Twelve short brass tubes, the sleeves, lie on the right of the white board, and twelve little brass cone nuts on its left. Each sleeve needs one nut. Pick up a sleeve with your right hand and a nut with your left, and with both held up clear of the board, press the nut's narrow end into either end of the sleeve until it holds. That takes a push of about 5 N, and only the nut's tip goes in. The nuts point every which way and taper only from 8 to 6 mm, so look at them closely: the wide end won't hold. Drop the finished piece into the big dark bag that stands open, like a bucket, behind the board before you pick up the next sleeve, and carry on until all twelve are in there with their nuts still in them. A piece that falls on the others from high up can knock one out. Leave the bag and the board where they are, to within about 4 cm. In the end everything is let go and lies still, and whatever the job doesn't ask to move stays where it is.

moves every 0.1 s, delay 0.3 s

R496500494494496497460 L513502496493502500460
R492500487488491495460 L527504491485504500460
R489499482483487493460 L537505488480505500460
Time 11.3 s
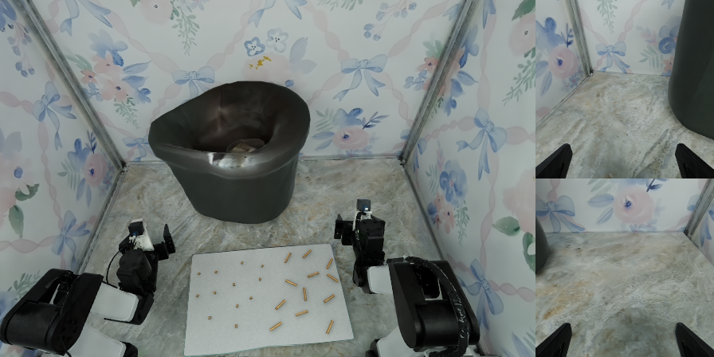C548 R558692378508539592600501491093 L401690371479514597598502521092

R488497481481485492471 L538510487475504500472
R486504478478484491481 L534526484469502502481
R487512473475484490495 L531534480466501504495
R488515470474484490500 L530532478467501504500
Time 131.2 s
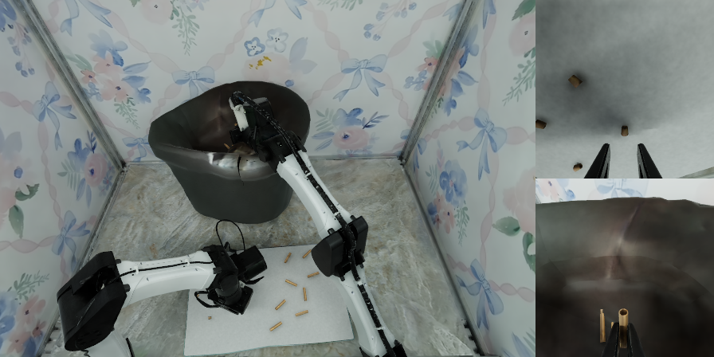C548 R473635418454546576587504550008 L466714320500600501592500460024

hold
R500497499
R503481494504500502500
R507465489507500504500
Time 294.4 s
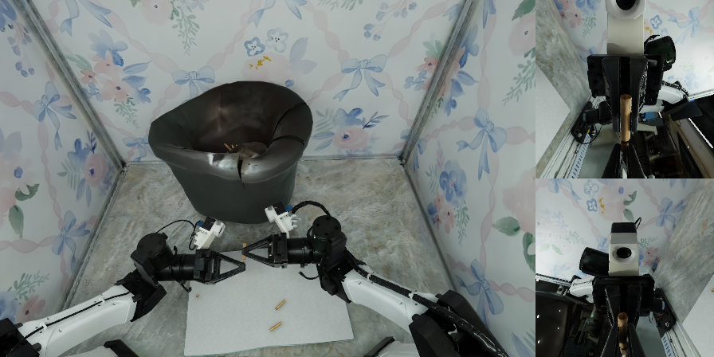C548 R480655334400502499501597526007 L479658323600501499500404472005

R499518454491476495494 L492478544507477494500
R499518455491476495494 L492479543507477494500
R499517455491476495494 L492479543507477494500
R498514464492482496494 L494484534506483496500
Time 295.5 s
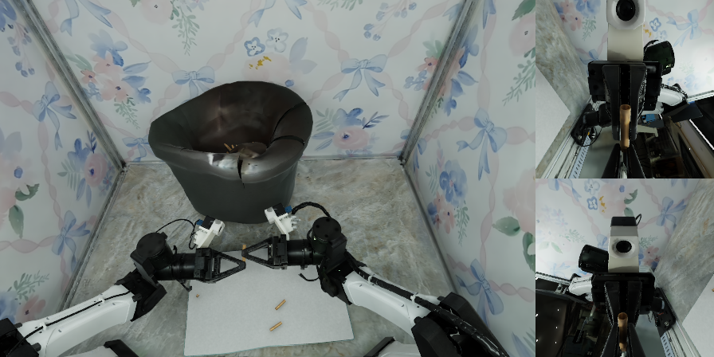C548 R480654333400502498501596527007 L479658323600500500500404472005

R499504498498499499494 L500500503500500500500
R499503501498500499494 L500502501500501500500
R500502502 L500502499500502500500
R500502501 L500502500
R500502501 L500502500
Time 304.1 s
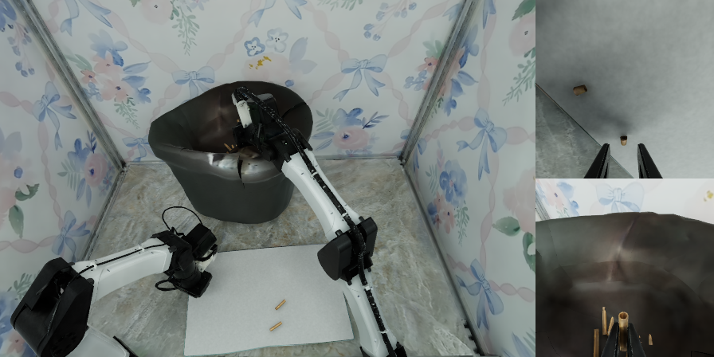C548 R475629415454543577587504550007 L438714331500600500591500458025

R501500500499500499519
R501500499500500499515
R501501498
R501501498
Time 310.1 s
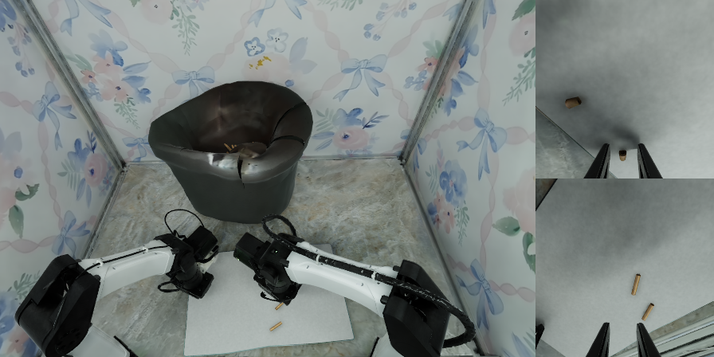C548 R498694325496599510575510434024 L438717331501600501591500458025

R508524495493508498500
R508521495493507497500
R509519494494506497500
R511518493494505496500
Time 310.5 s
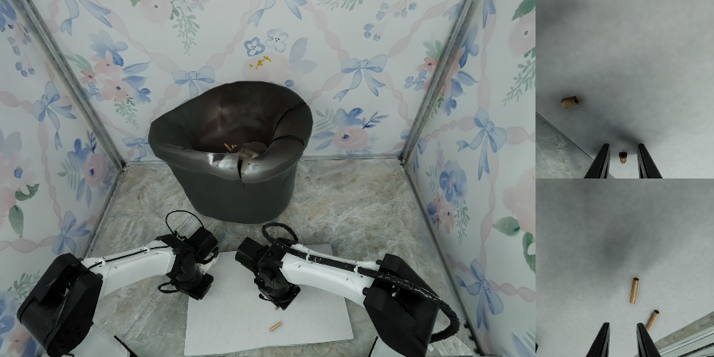C548 R497702324495600504569507428024 L438718331500600500591500458025

R512518493494505496500
R512518494494505496500
R512517494494505496500
R512514493494504495500
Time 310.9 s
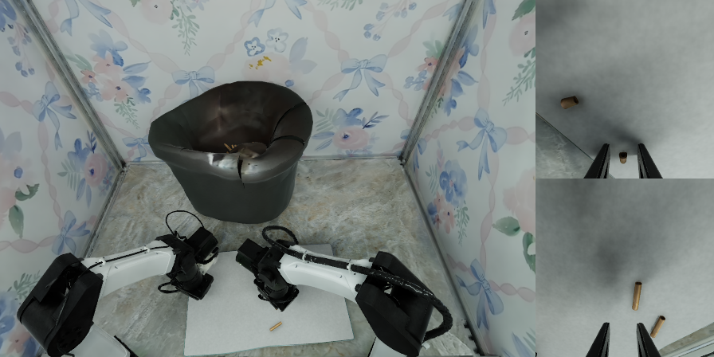C548 R497705324493600503567506426024 L438718331500600500591500458025

R512511493495504495500
R513509493495503495500
R513509493495503495500
R513508493495503495500
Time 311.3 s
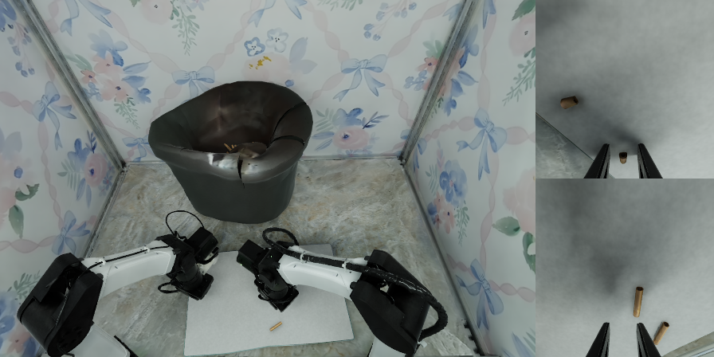C548 R497708324493600501566506425024 L438718331500600500591500458025

R513508493495503495500
R513508493495503495500
R511505493496502496500
R507503495497501497500
R503500497
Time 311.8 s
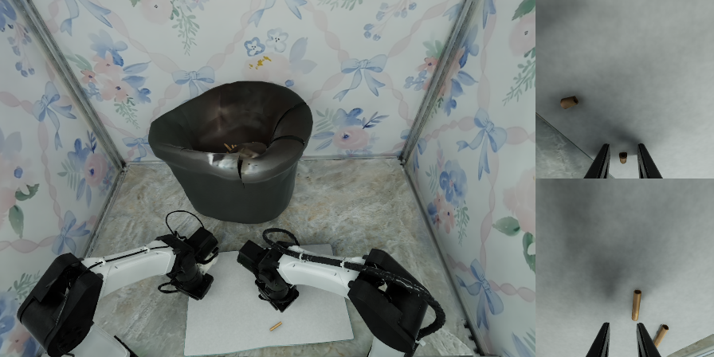C548 R498709324494600500564504424024 L438718331500600500591500458025

hold
hold
hold
R499499502
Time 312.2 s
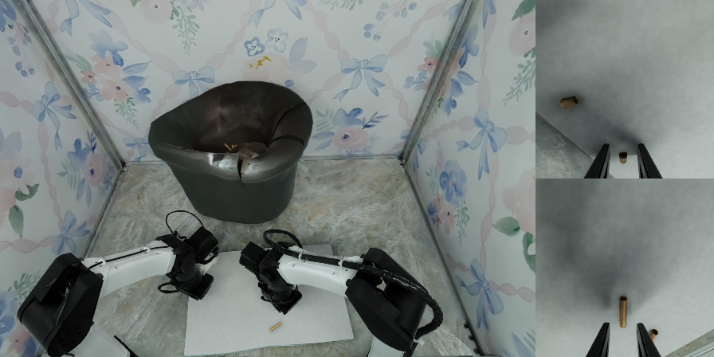C548 R500710323498600497563499423024 L438718331500600500591500458025

R498499502
R498499502
R498499501
R498499502
R498499502
R498499501
R498502502
R499506502
R499508502
R499510502
R500511501
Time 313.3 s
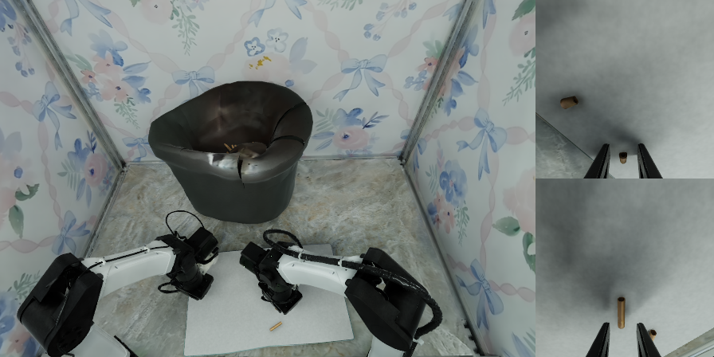C548 R500710322498600496563498423024 L438718331500600500591500458025

R502513499
R503511498
R503508498
R502505499
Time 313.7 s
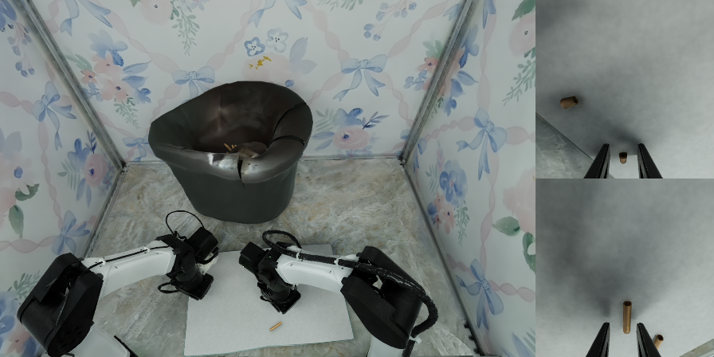C548 R499712323497600497563499422024 L438718331500600500591500458025

R502505499
R503504499
R502503499
hold
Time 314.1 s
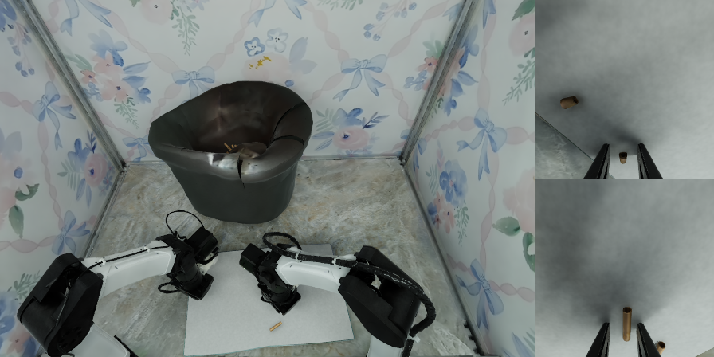C548 R499713323497600497563500422024 L438718331500600500591500458025

hold
hold
hold
R500500500500500500475 L500500500500500500481
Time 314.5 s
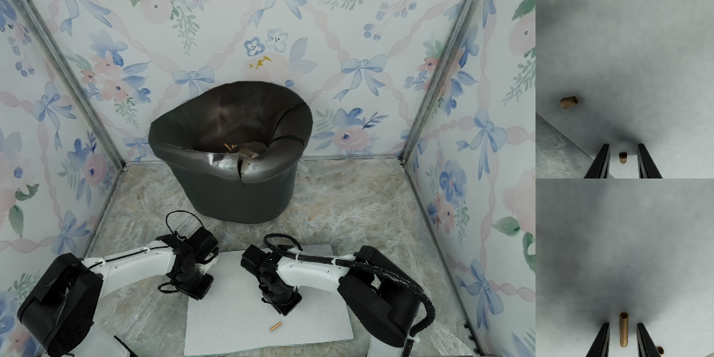C548 R500714323497600497563499422024 L438718331500600500591500458025

R500500500500500500475 L500500500500500500481
R500500500500501500492 L500500500500500500492
R500500500500500500494
R500500500500500500494
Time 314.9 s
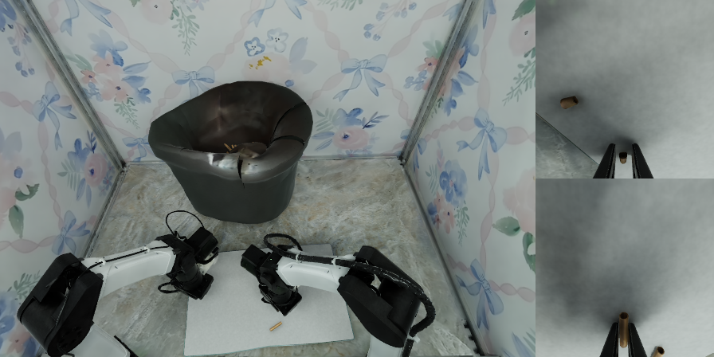C548 R500714323497600497563499422007 L438718331500600500591500458010

R500500500500500500494
R499482500504497506494 L504480500500500492500
R497464500508493512494 L508459500499499484500
R495453501512489518494 L514447500499499477500
R491448503515487521494 L520442502499499472500
R492457503515486521494 L523449499498500471500
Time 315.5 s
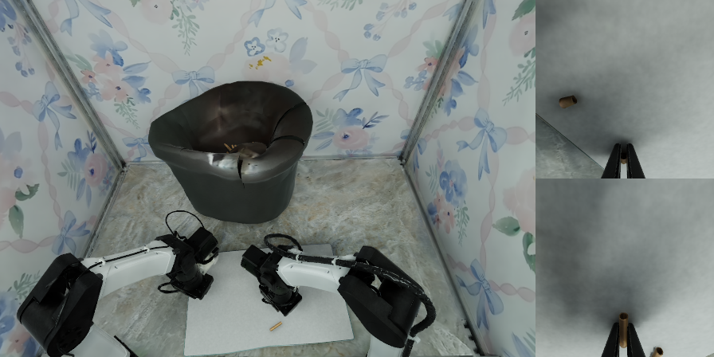C548 R500714323496600497564500423006 L438717330502600499591498458005

R491465502514486520494 L523456495496501471500
R490468503514485521494 L525457495496501470500
R487466504515485522494 L528455498497501469500
R485464505516485523494 L530453500499501468500
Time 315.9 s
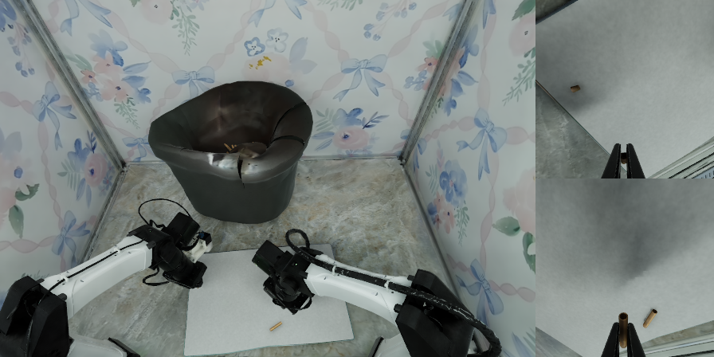C548 R500700322477597509570523432007 L442703332526597500589476461005

R483463504517484524494 L530451502499500467500
R482462504518484525494 L531450502500500466500
R481462504518484525494 L532449504501500466500
R480460504518483525494 L533448505501500465500
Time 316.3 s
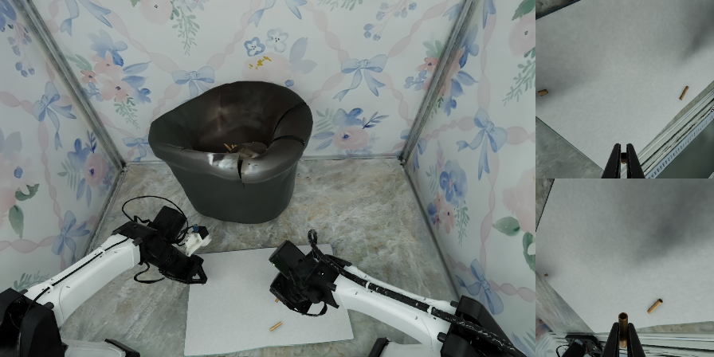C548 R500693322458590516571543445007 L448694331550587495580452464005

R479459503519483525494 L533448506501499465500
R479458502519483526494 L532449507501498465500
R478457501520483527494 L532450506500498465500
R478456501520483527494 L531450506500499465500
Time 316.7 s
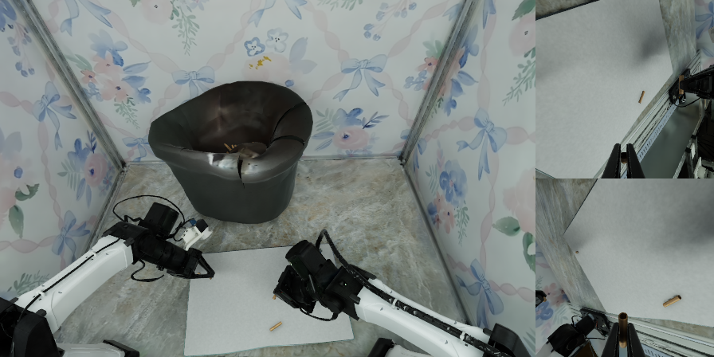C548 R498687322440577520567563460007 L456684331572569494564431467005

R477454500521483527494 L532448506501499465500
R478452499521483528494 L533446505502500465500
R478451498522483529494 L534443503503500465500
R479449498523483529494 L536440499504500465500
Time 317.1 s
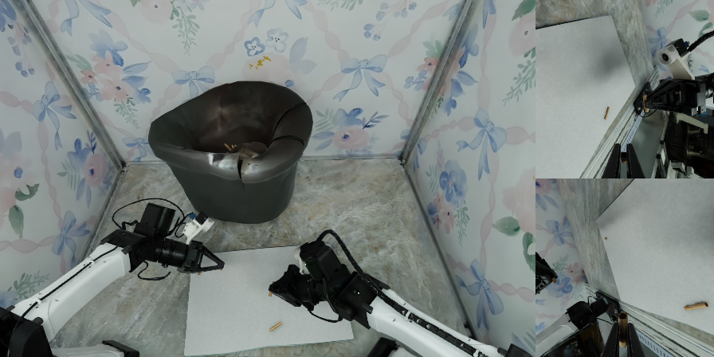C548 R495682322423561519557579477007 L464675333589546496543414472005

R480449497523483528494 L535439496505500467500
R483452498520486523494 L527444495506501473500
R483453498520486523494 L517454499507500480500
R483454498520487523494 L507465503507498486500
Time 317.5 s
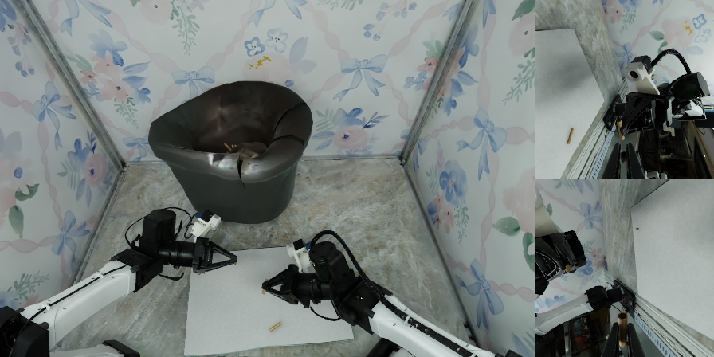C548 R491676322410542515541591493007 L473668332598521498520405478005

R487460498518489520494 L502474502506498491500
R488460499516491518494 L501482500505499494500
R489460501515492517494 L501486499504500496500
R490463501513493515494 L500487499505500496500
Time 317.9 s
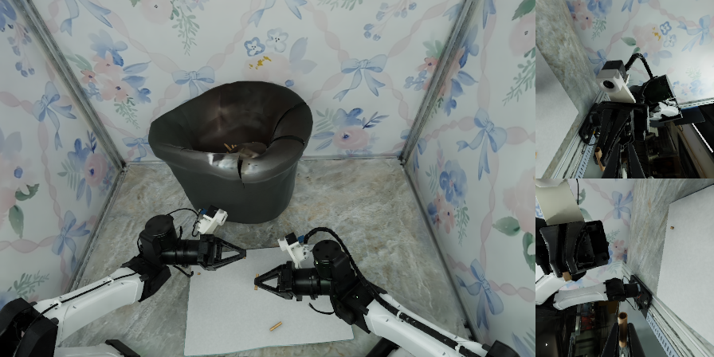C548 R486670322404525508526596507007 L479660332600505498504403476005

R492466501512494513494 L500489499504500497500
R493465500512495513494 L500491499504500497500
R493465501511495513494 L500494499503500498500
R493466502511495512494 L500496499
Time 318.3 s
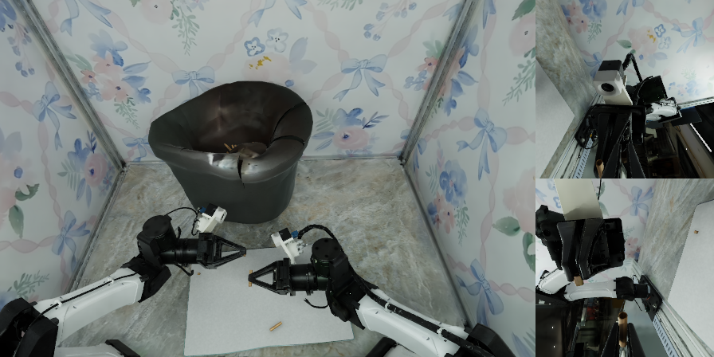C548 R483667323401516504516598514007 L479657332600502499502403475005

R494467501511496511494 L499498499
R496468500510497510494
R497468500510497509494
R497470500509498508494
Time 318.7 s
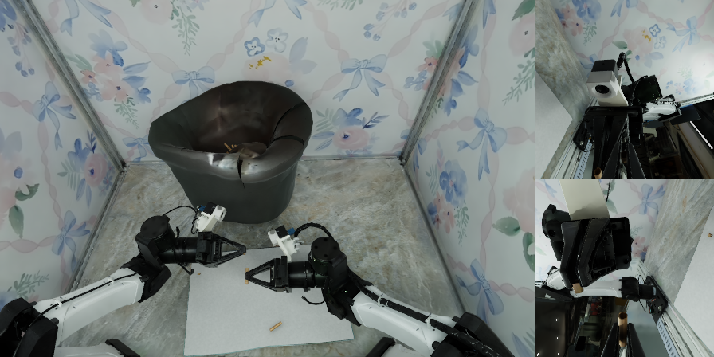C548 R481665324401511501510598517007 L479656332600500498500404472005

R497472500508498508494 L500502500
R498474500508498507494 L500502501
R498477500507499506494
R499485499505499504494
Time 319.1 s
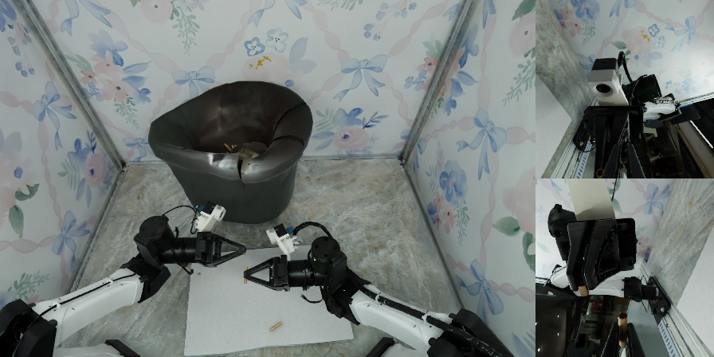C548 R481663324400508500508598520007 L479655332600500498499404471005

R500492499503500502494
R501497499
hold
hold
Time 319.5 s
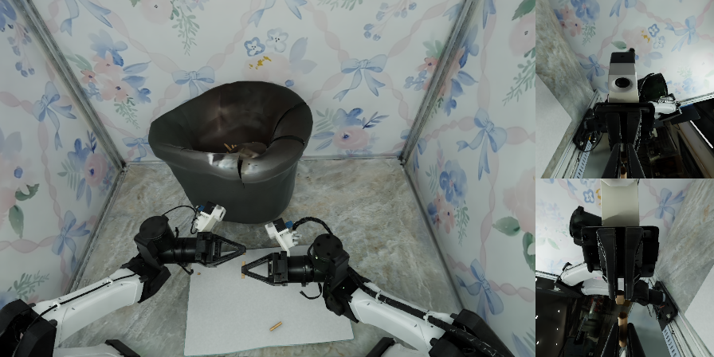C548 R480657324400503499502597525007 L479655332600500498499404471006

hold
hold
hold
hold
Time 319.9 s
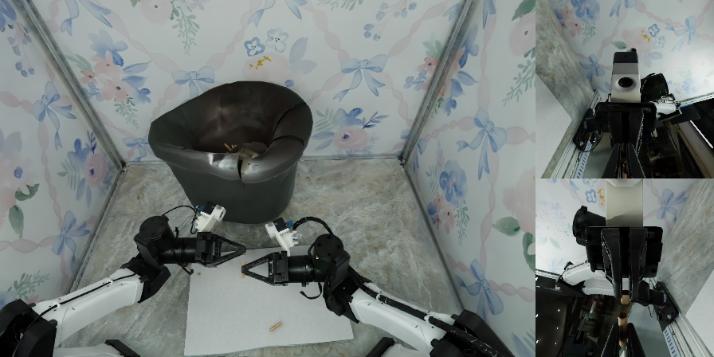C548 R480657324400502499502596526007 L479655332600500498499404471006

hold
R499503502
R499504505
R499504505
R499504504
R499502503
R499501503
R499501503
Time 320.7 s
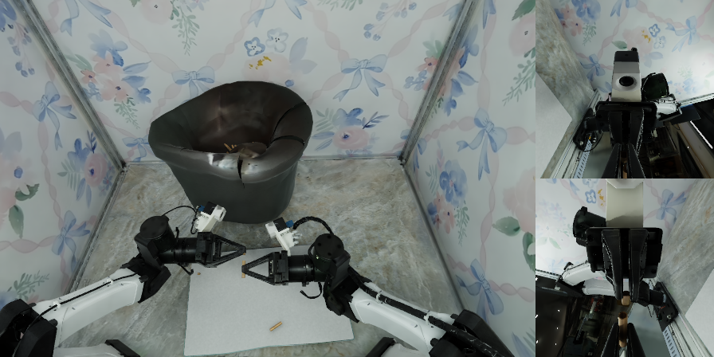C548 R480657324400502499502597526007 L479655332600500498500404472006

R499501503
R499501502
hold
hold
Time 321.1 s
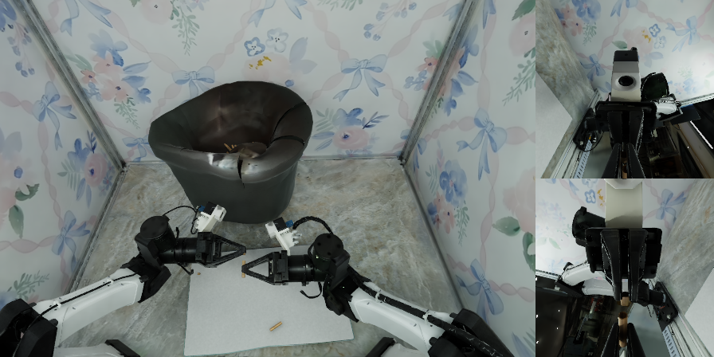C548 R480657325400502499502597526007 L479655332600500498500404472006

hold
hold
hold
R500500503
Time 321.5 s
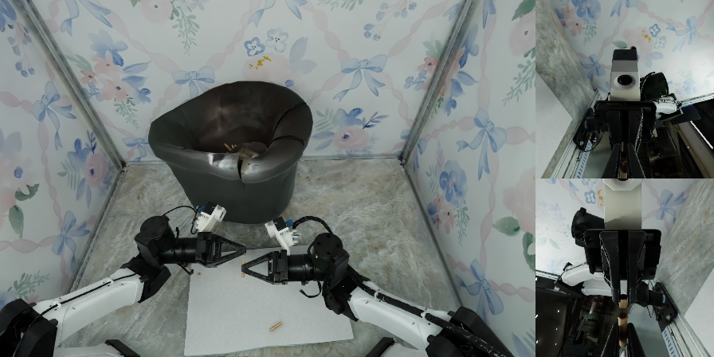C548 R480657325400502499502596526007 L479656332600500498500404472006

R501499506
R501499507
R501499504
hold
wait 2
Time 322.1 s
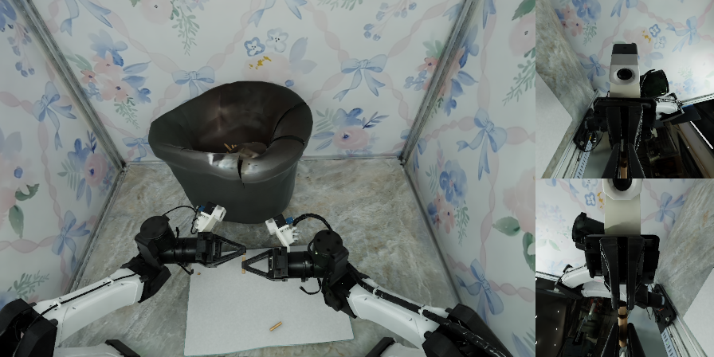C548 R480657327400502499502596526007 L479656332600500499500404472006

R502494512501506502494 L501504487498507501500
R504488525504513503494 L501508475496513502500
R508482536505519505494 L500512463494520503500
R512476546507525506494 L499515452492525504500
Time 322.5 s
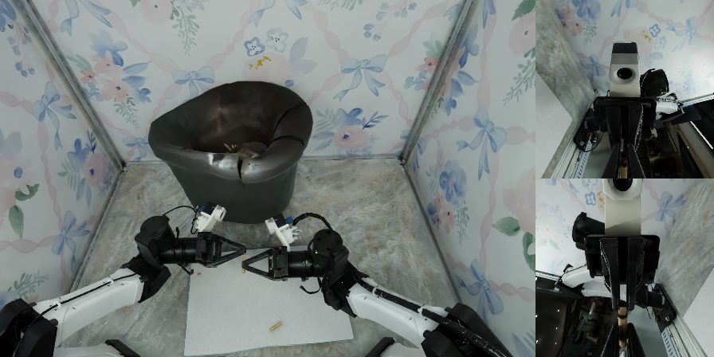C548 R480657327400502499502596527007 L479656332600500499500404472006

R512476544507524506494 L499514454492524504500
R512476543507524506494 L499514455492524504500
R511476543507524506494 L499514455491524504500
R508481534505518505494 L499511464493518503500
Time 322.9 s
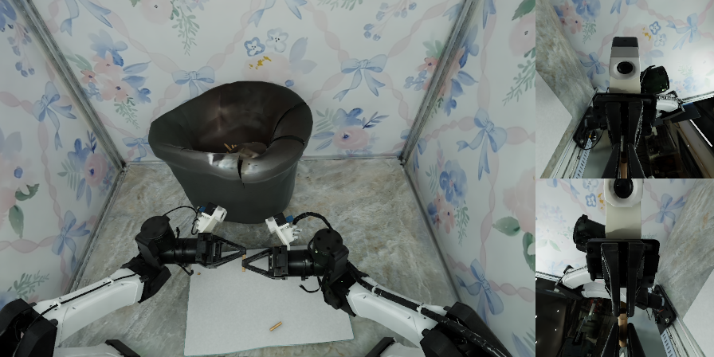C548 R480657328400502500502596527007 L479656331600501497500404472006

R506485526504514504494 L500509472494514502500
R504488521503511503494 L500507477495511502500
R503490516502508502494 L500505482496508501500
R502492513502506502494 L500504486497506501500
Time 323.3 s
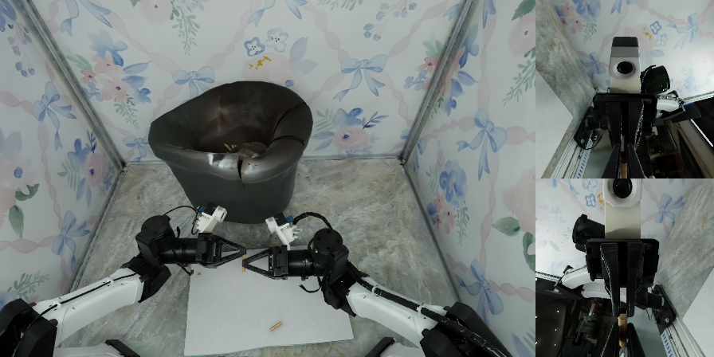C548 R480657328400502500502596527007 L479656331600501497500404471006

R502494510501505502494 L500503488497505501500
R501495507501503501494 L500502491498503500500
R501496504500502501494 L499501493498502500500
R500497502500501501494 L499500496499501500500
R500499499499500500494 L499499498499499500500
R499499497499499500494 L499499500
R499499498
R499499498
R499499498
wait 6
